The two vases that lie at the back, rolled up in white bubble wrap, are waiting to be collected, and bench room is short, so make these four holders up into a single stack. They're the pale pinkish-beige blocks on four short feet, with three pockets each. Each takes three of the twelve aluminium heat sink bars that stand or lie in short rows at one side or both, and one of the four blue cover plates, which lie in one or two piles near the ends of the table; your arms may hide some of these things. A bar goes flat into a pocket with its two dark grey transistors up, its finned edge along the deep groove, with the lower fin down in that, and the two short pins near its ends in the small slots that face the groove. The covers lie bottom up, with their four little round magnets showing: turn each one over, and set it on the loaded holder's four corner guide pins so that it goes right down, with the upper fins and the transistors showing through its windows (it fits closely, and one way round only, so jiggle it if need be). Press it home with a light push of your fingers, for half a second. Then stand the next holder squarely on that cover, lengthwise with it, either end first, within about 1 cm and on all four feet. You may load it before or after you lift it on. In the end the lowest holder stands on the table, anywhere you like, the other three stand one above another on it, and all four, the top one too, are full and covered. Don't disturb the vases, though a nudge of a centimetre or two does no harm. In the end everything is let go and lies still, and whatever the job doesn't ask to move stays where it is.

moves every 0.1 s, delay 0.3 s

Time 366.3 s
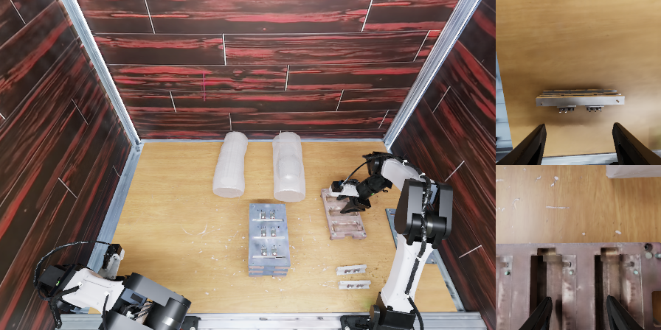C551 R586713375450586497498502600051 L406711305502595532600500496061

R501500500500501500460
R501500500500501500460
R501500499500501500467
R500500500500501500473
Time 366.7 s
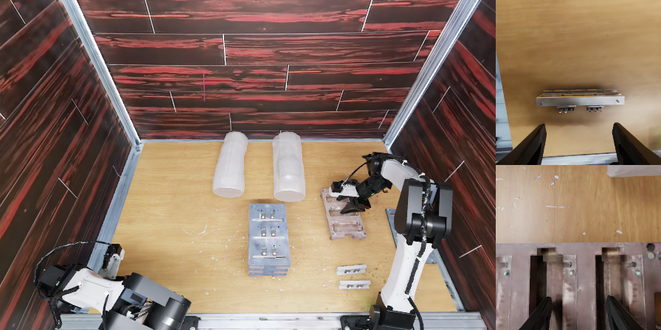C551 R586714375450586497498502600042 L406711305502595532600500496061

R500500500500500500473
R500500500500500500473
R499487494497501500490
R498473488494501501490
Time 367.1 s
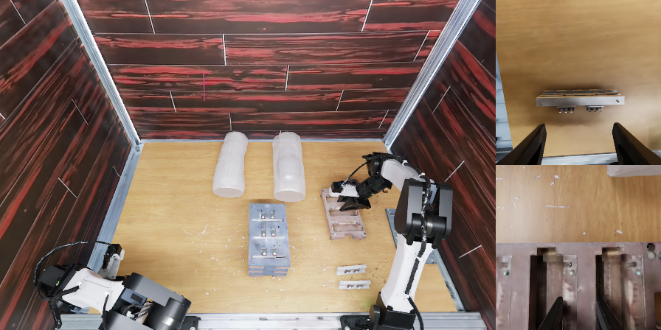C551 R586714375450586497498502600028 L406711305502595532600500496061

R496454484492501501490
R494435481491501501490
R488413486496502502490
R483398490500502502490
R479388491508504502490
R474384490513505502490
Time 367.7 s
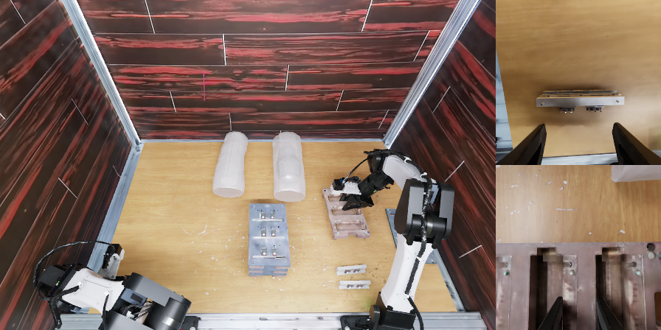C551 R587707373451587492498508600028 L406711305502595533600500496061

R455403474508506503490
R439422463502506505490
R423450456495506505490
R417467456492506505490
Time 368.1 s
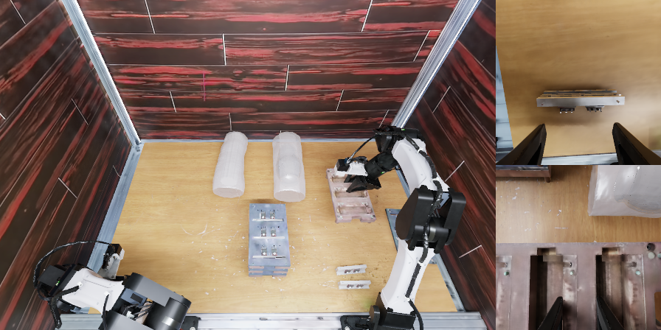C551 R584682376453588503501497600028 L406711305502595533600500496061

R418478457494507505490
R421480462499508505490
R423477463504508505490
R422473464506507506490
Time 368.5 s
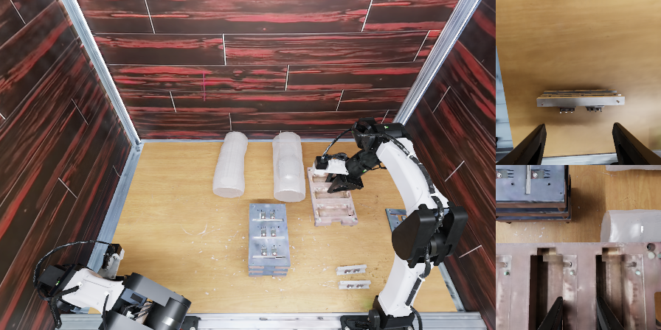C551 R561671365453588498501502600028 L406710305502595533600500496061

R428473467507505508490
R435476472507503509490
R456482482507503508490
R471485491507502508490
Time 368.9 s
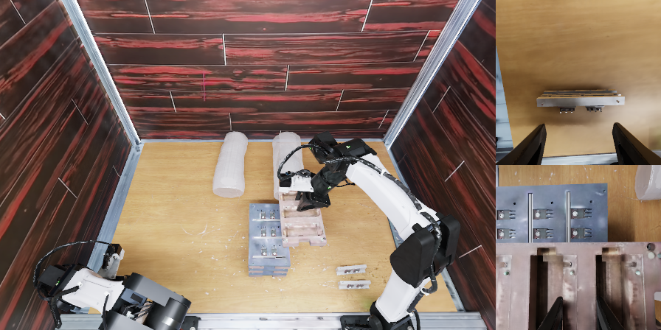C551 R536672350456590494500507600028 L406710305502595533600500496061

R485485497507502508490
R492483500507502508490
R493480502506502508490
R493479502506502507490
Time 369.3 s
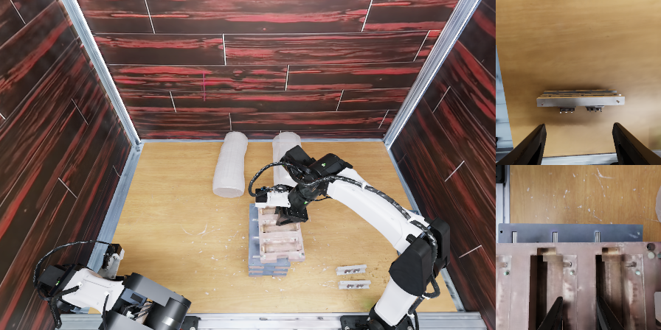C551 R523676342457590493499507600029 L406710305502595533600500496061

R493478502505502507490
R493478502505502507490
R493478502505501507490
R493478502505501507490
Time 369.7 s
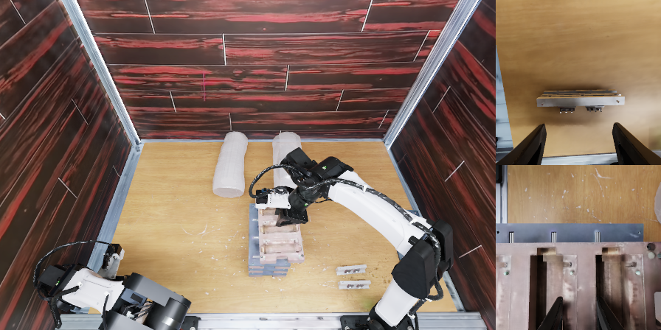C551 R524677341456590494500506600029 L406710305502595533600500496061

R494479502505501507490
R494480501505500506490
R495484501504499505490
R495490500502499503490
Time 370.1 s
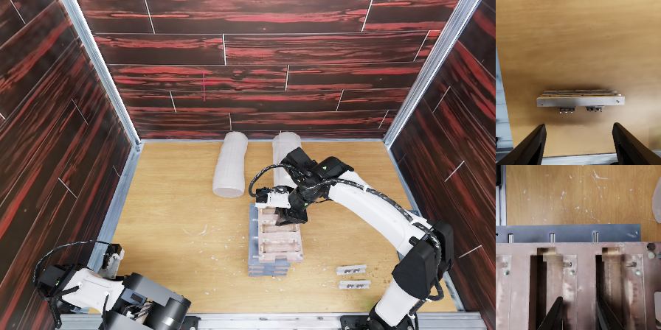C551 R523676342455589496501506600029 L406710305502595533600500496061

R495495501501498502490
R496497500
R497499500
R498500500
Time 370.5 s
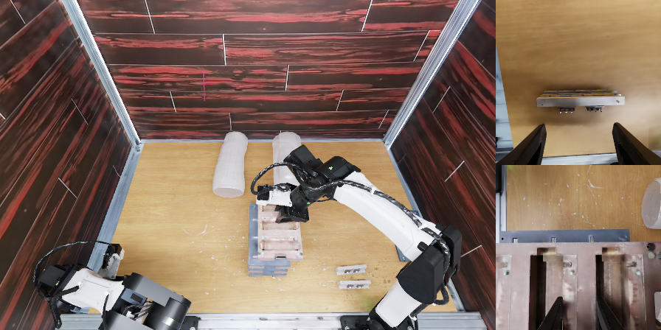C551 R523672342452588499502502600029 L406710305502595533600500496061

R498501500
R498501500
R499503500
R500504500
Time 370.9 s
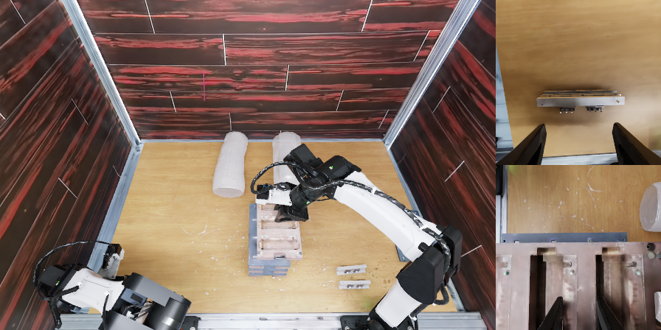C551 R522671342451587500502501600028 L406710305502595533600500496061

R500503500
R500504500
R497506500 L501506501
R493509500 L502512501
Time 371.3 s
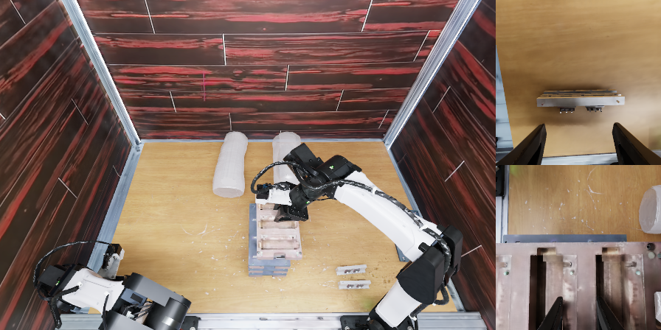C551 R522670342450587499501501600028 L406710305502595533600500496061

R489512500 L503518501
R487514501 L504523500
R489514502 L503517503
R492515502499503499490 L502510506
R497513502499504499490 L501505513
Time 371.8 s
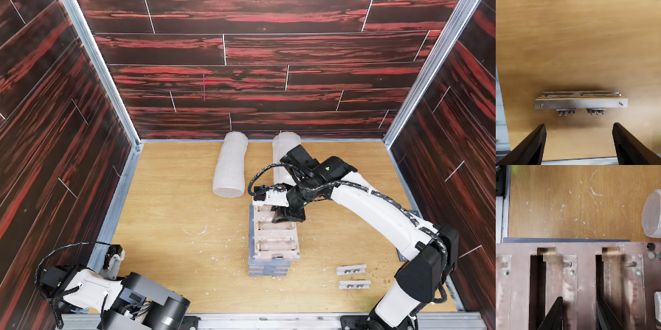C551 R519672342450587498498501600028 L406713305502595533600499496061

R500512502499504498490 L503504517
R502510502498504498490 L503503520
R503509501499503498490 L502502519
R503509501499503498490 L501504512498498499500
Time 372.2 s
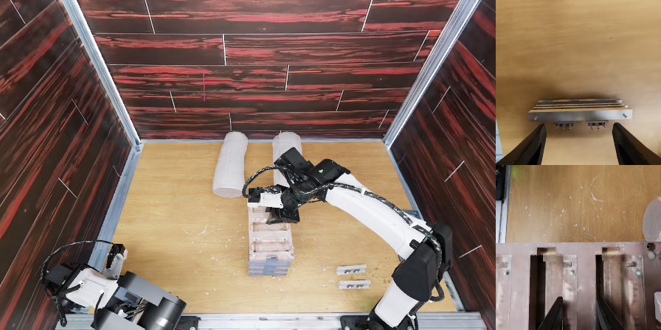C551 R516673342449586499498500600028 L406715308502594533600500495061

R503511501499503498490 L500500507497497499500
R503511501499503498490 L496496506498497501500
R503508501 L496494507498498502500
R502506502 L498495506498498502500
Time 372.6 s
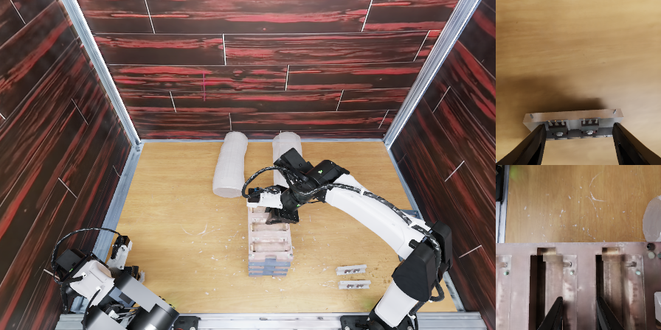C551 R516674342449586499499501600028 L408715314504594534600497494061

R502504502 L499498502497498501500
R502504502 L499502502497498501500
R502505502 L499505503
R503506501 L499507504
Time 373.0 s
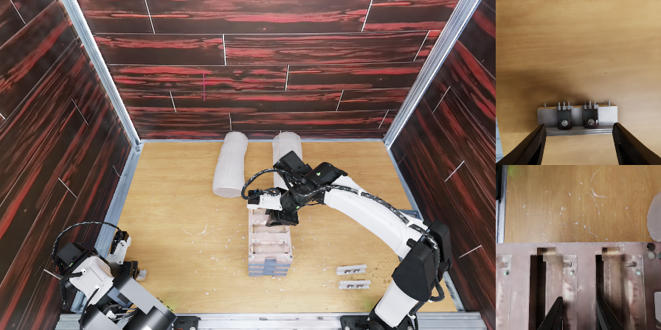C551 R516677342450586498500502600028 L407713317503594534600498495061

R503505501 L498505503
R503503501 L497504501
R503501501 L497503500
R503501501 L497503499
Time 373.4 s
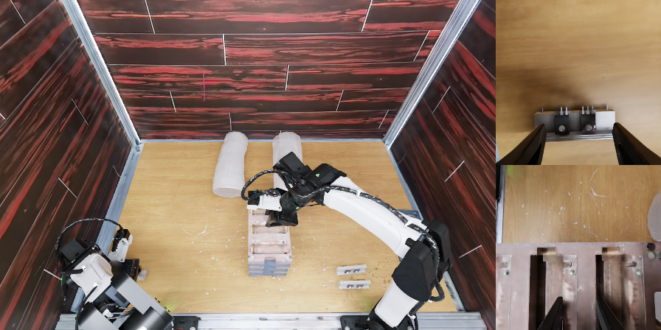C551 R516678342450586498500502600028 L408714318504594533600497495061

R503501501 L498503499
R503501501 L498503499
R503501501 L498503498
R503501501 L499503498
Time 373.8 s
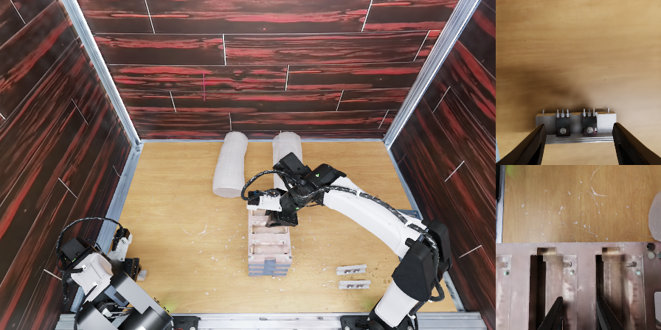C551 R516678342450586498500502600028 L407714319504594533600498496061

R503501501 L500503498
R502502501 L501502498
R502501501 L502502498
R502502501 L502502499
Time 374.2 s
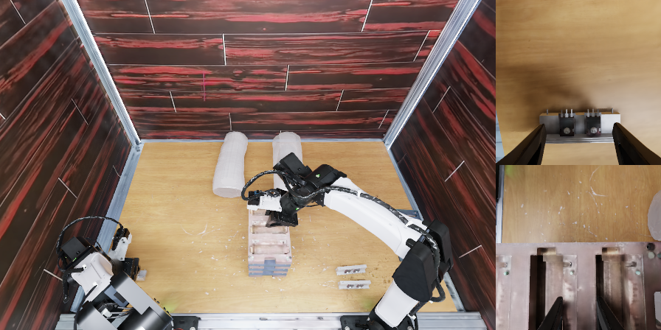C551 R516678342449586499501502600028 L406714319501595532600500496061

R502501501 L502501499
R502501501
R502501501
R502501501
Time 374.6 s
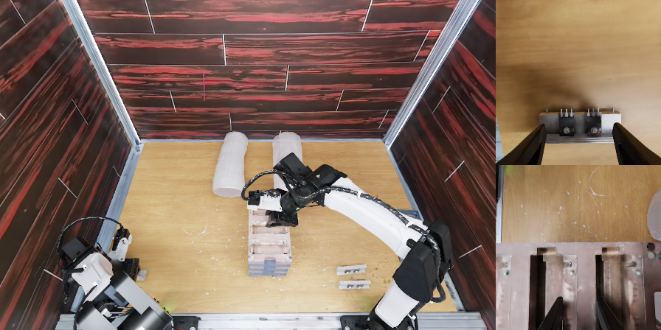C551 R516678342449586499501502600028 L407714318501595532600500496061

R502501501
R502501501
hold
R500501500500500499524
R500501500500499499524
R499501500499499498521
R498502499497499498500
R498497498496499499500
R498494497496499499500
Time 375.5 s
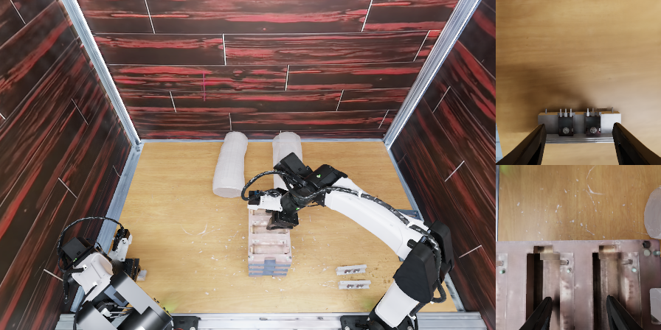C551 R517678343451587501502500600051 L407714318502595532600500496061

R499493496495499499500
R499492495495499499500
R499492495495499499500
R499493494495499499500
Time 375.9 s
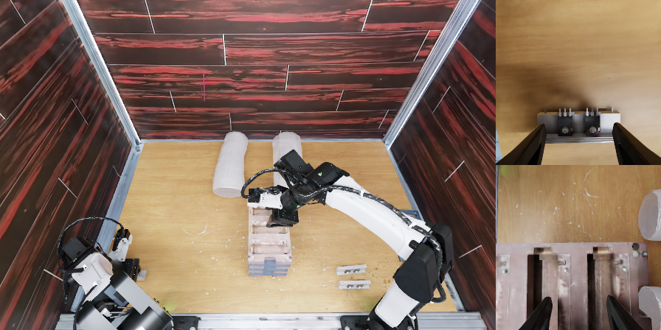C551 R517675343450587503502498600051 L407714318502595531600499496061

R506485495494506497511
R512477495492513496511
R533480489492528497507
R553488482492540498500
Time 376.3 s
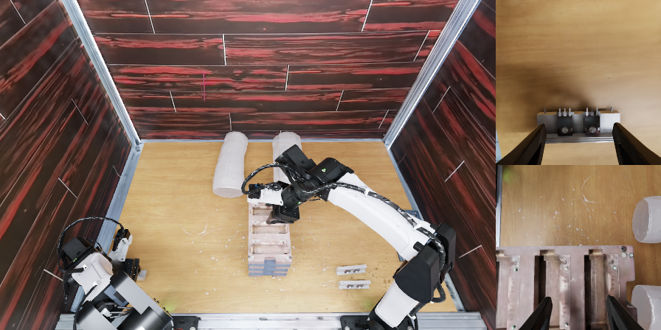C551 R516670344449586504502497600053 L407714318502595531600499496061

R570507472491547498500
R573513473494550499500
R568531476494549499500
R564544480494547499500
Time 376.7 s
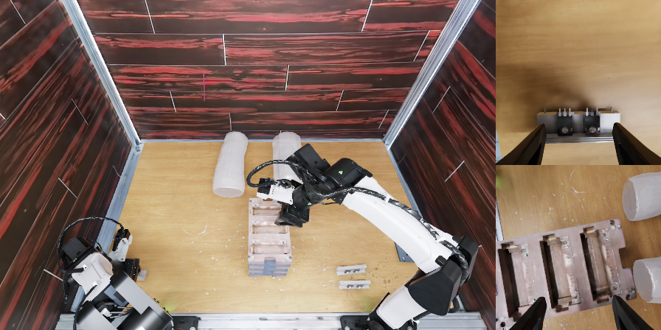C551 R527665340454588513526499597062 L407714318502595531600499496061

R563553481494546499500
R562554481495545499500
R560552480496544499500
R559551479497542499500
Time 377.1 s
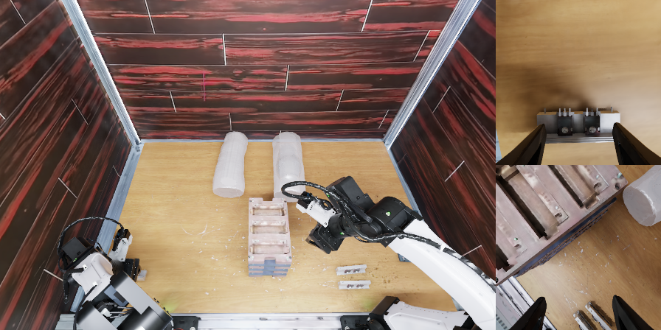C551 R551674329466590529566501575062 L407714318502595531600499496061

R556550481497540499500
R554549482498537500500
R541544488499529500500
R529541491498522500500
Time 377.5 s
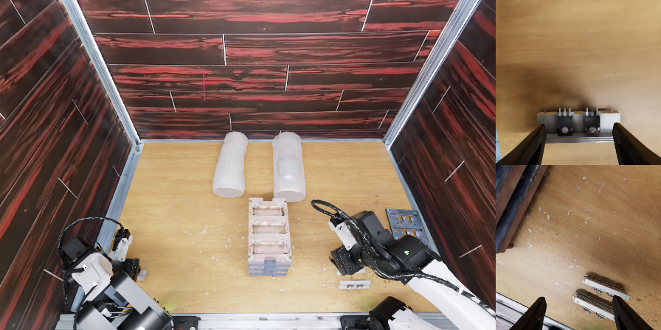C551 R571692320483591537591501542062 L407714318502595531600499496061

R514532495498512500500
R506524497498506500500
R502513499499503501500
R500506501
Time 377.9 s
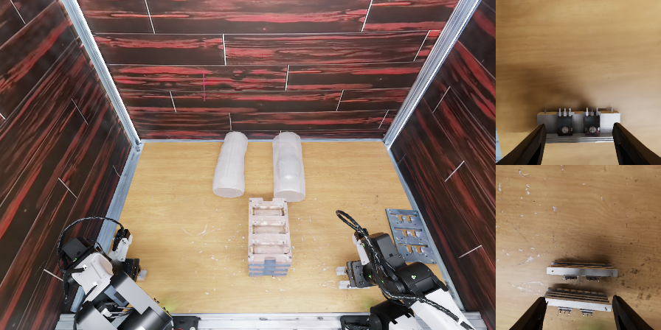C551 R584706315495592539599500513062 L407714318502595531600499496061

R500502501
R499502500
R499503499
R499503498
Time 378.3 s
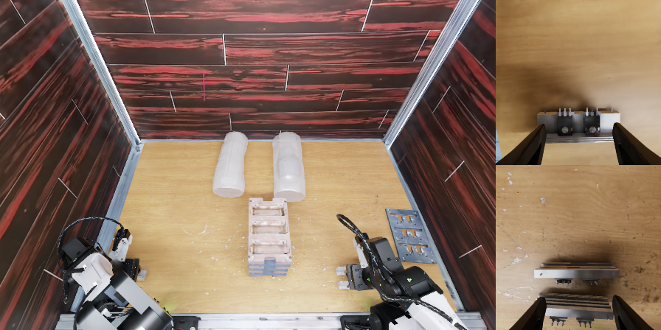C551 R586710314496592539599499510062 L407714318502595531600499496061

R499503498
R499503498
R499502498
R499502498
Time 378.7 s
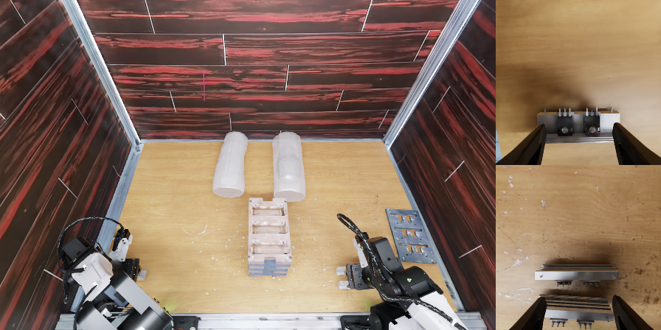C551 R585710315496592540600500510062 L407714318502595532600499496061

hold
hold
hold
hold
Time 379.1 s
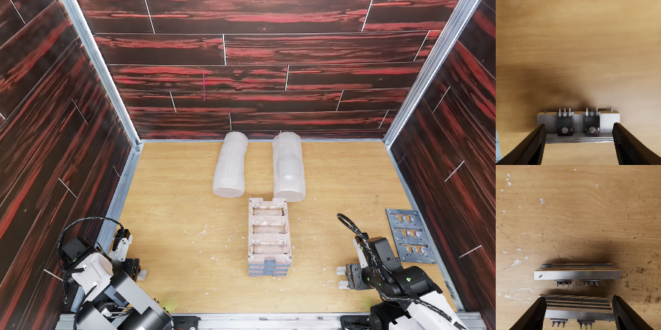C551 R585711314496592539600500509062 L407714318502595532600499496061

R500506501 L500506500
R500512501 L500511499
R500517502 L500515499
R499516503 L500516499
R499508508 L498512501
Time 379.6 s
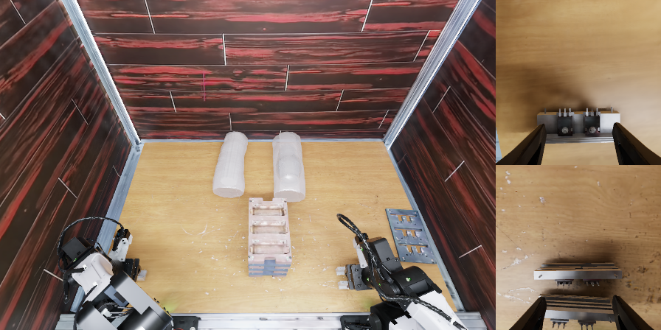C551 R585712314496592538600500509062 L407715318502595532600499496061

R498502510 L498507501
R499499515 L498504501
R497497520 L499504500
R497494525503499500500 L500504500
